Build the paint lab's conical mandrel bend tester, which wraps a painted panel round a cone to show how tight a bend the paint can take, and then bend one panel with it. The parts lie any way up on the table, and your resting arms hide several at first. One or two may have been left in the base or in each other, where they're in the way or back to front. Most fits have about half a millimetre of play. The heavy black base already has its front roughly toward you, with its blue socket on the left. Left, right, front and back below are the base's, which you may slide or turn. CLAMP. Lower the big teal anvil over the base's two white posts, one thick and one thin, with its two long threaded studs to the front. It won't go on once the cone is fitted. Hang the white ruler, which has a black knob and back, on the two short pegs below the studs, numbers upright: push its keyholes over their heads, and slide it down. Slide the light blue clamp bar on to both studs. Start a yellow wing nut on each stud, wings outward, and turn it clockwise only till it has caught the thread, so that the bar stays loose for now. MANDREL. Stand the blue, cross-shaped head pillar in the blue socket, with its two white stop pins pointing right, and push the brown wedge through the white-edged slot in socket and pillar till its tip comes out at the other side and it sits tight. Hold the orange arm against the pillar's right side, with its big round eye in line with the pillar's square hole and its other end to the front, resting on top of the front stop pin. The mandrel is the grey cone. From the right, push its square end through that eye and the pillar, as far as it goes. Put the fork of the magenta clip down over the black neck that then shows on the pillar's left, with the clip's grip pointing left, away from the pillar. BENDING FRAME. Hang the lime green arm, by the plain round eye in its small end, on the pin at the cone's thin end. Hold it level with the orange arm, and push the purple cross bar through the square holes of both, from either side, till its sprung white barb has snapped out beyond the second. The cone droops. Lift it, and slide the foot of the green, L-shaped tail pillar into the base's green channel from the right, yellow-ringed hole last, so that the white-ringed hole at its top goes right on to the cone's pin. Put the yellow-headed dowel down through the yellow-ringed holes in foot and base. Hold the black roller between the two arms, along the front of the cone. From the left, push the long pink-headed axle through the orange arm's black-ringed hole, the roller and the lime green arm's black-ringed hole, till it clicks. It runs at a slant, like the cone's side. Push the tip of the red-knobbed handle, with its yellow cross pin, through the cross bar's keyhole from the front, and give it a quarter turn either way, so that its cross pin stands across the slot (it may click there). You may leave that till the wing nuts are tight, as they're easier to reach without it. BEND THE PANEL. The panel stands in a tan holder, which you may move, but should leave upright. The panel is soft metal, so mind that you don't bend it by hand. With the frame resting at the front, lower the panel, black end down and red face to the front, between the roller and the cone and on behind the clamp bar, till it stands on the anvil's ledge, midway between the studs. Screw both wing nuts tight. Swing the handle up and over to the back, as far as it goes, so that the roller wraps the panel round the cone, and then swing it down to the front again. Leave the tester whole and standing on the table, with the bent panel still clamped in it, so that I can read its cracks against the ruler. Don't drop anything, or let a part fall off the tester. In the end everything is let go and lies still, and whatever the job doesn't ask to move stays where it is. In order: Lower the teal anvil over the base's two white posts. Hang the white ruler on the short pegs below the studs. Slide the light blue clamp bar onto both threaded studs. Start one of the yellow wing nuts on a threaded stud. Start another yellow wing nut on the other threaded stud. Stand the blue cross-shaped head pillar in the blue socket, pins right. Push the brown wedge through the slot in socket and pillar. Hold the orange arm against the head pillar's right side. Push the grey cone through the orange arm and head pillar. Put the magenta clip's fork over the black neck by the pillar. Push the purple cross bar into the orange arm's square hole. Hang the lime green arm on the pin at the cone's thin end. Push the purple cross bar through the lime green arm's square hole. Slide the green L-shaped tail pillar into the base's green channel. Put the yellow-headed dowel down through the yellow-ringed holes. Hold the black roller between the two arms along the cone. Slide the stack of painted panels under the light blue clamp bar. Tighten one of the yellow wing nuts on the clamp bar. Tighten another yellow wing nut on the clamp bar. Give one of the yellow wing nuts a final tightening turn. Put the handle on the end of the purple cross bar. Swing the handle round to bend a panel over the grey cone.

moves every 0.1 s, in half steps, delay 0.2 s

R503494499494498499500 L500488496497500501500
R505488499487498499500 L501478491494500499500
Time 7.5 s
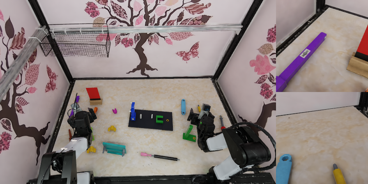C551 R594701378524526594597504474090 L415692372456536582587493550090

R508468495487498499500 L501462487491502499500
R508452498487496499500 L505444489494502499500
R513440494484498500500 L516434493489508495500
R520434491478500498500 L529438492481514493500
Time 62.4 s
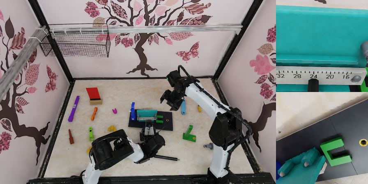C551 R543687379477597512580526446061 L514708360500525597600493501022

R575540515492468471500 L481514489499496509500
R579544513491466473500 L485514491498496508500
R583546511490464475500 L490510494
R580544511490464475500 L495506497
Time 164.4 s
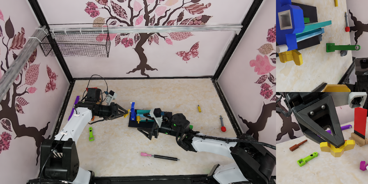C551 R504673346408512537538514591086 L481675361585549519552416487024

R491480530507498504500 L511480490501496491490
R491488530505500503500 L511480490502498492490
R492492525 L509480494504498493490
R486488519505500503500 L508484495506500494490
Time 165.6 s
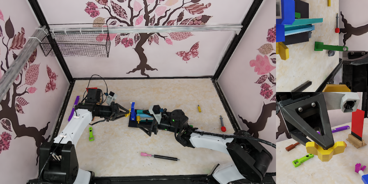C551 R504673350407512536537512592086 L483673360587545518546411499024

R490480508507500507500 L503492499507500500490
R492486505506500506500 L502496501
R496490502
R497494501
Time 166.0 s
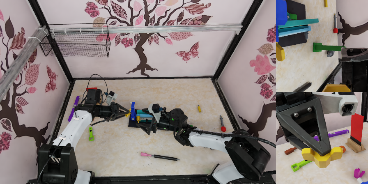C551 R503671352407509536537510592086 L484671359588543520545411495024

hold
L497504501
hold
hold
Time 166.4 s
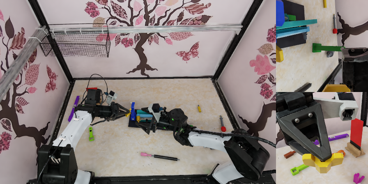C551 R502670352407507536537509593086 L484671359588543520545411494024

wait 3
R485502509501502498500
R469500521
R456500522
R458502519
R467504512
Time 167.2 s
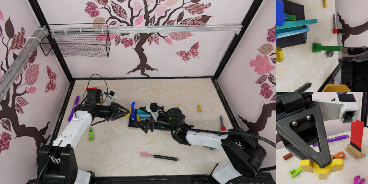C551 R499669353407507536537509593086 L484671359588543520545411494024

R481506507
R486506508
R487506506499500497500
R484506507
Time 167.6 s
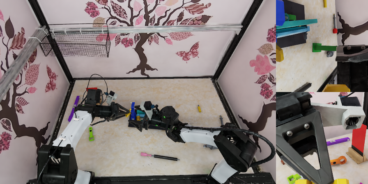C551 R493669355407507536537509593086 L484671359588543520545411494024

R482506506
R484508504
R484508504
R488508504
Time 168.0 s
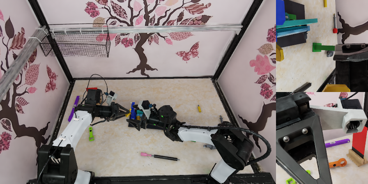C551 R490669356407507536537509593086 L484671359588543520545411495024

R493508503
R499508502
R500510500
R500510500
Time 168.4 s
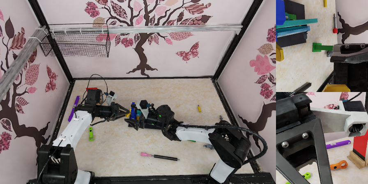C551 R488669357407506536536508593086 L484671359588543520545411495024

R500510500
R500508500
R500506500
hold
hold
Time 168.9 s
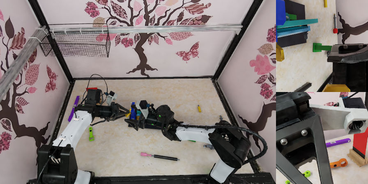C551 R489670357407508536537509593086 L484671359588543520545411495024

hold
R500498500502498501460
R500500500502498501460
R500498500500498500460
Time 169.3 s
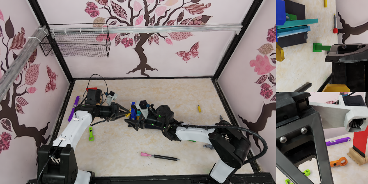C551 R489670357407508536537509593077 L484671359588543520545411495024

R502498501500500500460
R501498503502500501460
R501498503502500501460
R501498503502500501460
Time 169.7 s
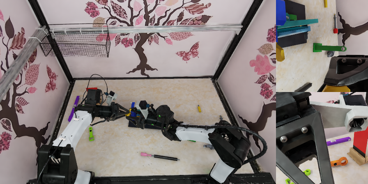C551 R488671357407509536537509593049 L484672359588544520545411495024

hold
hold
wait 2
L501500498498500499514
L501500498498500499511
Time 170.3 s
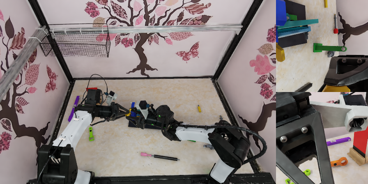C551 R488671357407508536537508593049 L484672359588544520546411494024

L501500498498500499510
R501496498
R501496498
R501496498
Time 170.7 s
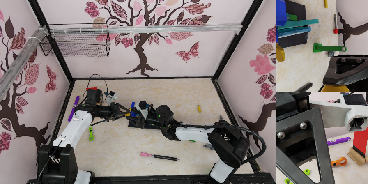C551 R488671357407508536537508593049 L484672359588544520546411494035

R501496498
R501496498
R501496498
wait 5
R500500500 L484488492507506500500
L467476485512508500500
L449472488506504501500
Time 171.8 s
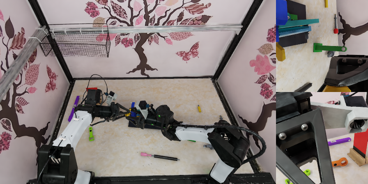C551 R488671357407508536536508593049 L484672359588544520546411495035

L440466494499496502500
R484526495500498488490 L435484510498488508500
R466550486502496478490 L436508517496482514500
R465554488500496477490 L453514516496486514500
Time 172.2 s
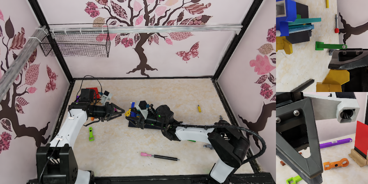C551 R488670356407508535535508593049 L476669358587544522546412495035

R454572476499492471490 L455510524500482516500
R453584469496488467490 L452506529501476517500
R447588463498486466490 L445504537503472518500
R442592460498482466490 L436504540505468519500
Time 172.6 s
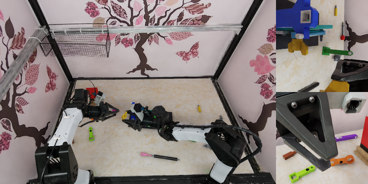C551 R482674354406514531532504595049 L469671360583548527550413502035

R442594465499480464490 L432502538506466518500
R444594468499480464490 L431502536506466518500
R443594479498478466490 L430502530506466518500
R440596487495476466490 L428502529507466516500
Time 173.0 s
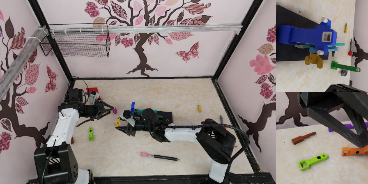C551 R473683349406526523524499597049 L460673365576553538554416510035

R447588491494476471490 L436502524508470514500
R458590507493480470490 L440500522508472514500
R467590520492482471490 L441496520508474514500
R470590531492484474490 L441494520508476514500
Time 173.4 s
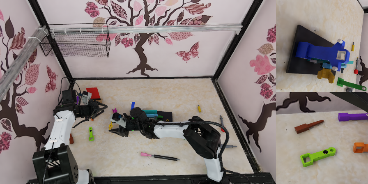C551 R463691349408535516516497599049 L452674367568556547555419517035

R473596528492482474490 L447494517509478512500
R483596525491482476490 L458494514507482511500
R487588513490482478490 L466492510507484511500
R496582500491486480490 L473490509507488511500
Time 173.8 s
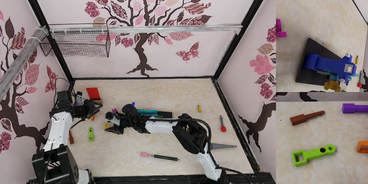C551 R455700355410543509509496600049 L445675370560558555556420523035

R500574493492488483490 L479490508508490510500
R504568490491492485490 L482490506506492509500
R502562492491492488490 L484490504505494508500
R505552491491494488490 L484488504506494509500
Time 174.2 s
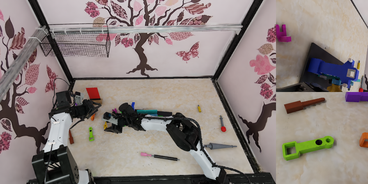C551 R452707358412547506504497600049 L443675370558558557556421524035

R506548490492494490490 L484488504506494509500
R508548491494494491490 L488488504506496506500
R508552491494494491490 L492492505504498505500
R508556491494494491490 L495496504
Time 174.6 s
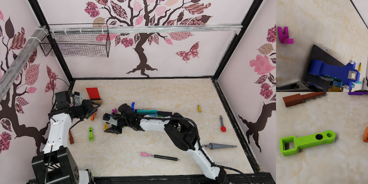C551 R452710358413549504503497600049 L442675370555559559557422524035

R508550491493496493490 L497496505
R507540493494496494490 L498496503
R507532493496496495490 L500496504
R508534491494496494490 L500496504
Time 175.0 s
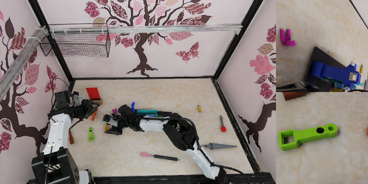C551 R452713358414550504503498600049 L441675370554559560558422525035

R508534491494496494490 L500496504
R508536491494496494490 L501496503
R508534491494496494490 L501496503
R507526493496496495490
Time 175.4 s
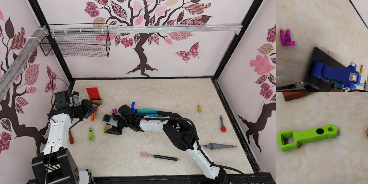C551 R452714358413550503503498600049 L441675370554559560558422524035

R507514497
R505506499
R505506499
R504506498
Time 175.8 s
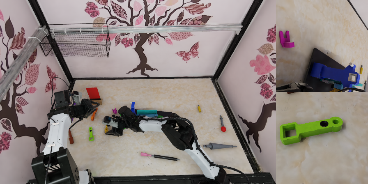C551 R452717357414551501501499600049 L441674371554559560558422524035

R502504497
R502504497
hold
hold
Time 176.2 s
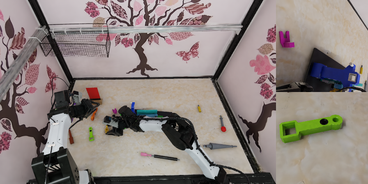C551 R453717357414552501501500600049 L441674371554559560558422524035

hold
R501500498500500500514
R500500500500500500512
R500498500500500500510
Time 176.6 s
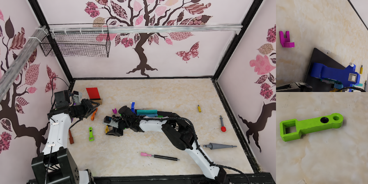C551 R453718357415552501501500600049 L441674371554559560558422524035

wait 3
R503476499502498504500
R508456498505496508500
R523448500505496508500
R535436505506498509500
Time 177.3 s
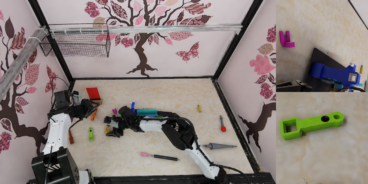C551 R453718357415552500500501600060 L441674371554559560558422524035

R523424512508500510500
R524422519508502510500
R521430515508502510500
R525444506506500506500
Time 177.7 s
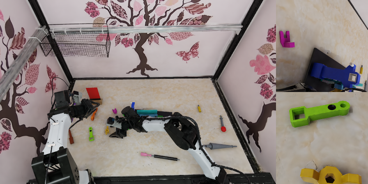C551 R458717356415553499500501600060 L441674371554559560558422524035

R518452502504500505500
R514456504504500505500
R514460504504500505500
R516464505
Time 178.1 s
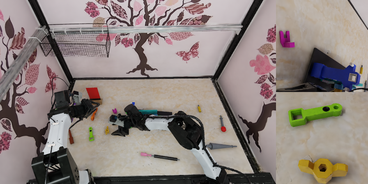C551 R462714357415553500500501600060 L441674371554559560558422524035

R516464505502500504500
R515464507
R511460505503500507500
R507458504503500507500
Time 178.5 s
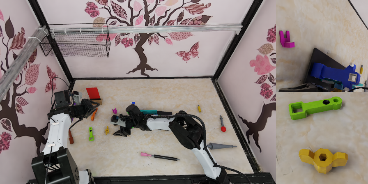C551 R464716357416554500501502600060 L441674371554559560558422524035

R502456504505500508500
R500456507505500508500
R499456506505500508500
R499456506505500508500
